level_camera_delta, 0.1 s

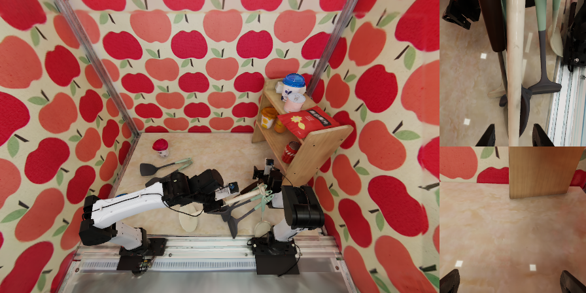R 256 804 510, -4 32 95, 100 2 3, 91. L 11 641 258, 53 82 20, 19 12 -97, 35. Camera 903, 0 77 64, 100 0 0

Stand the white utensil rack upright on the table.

R500500500 L512517503500500500501
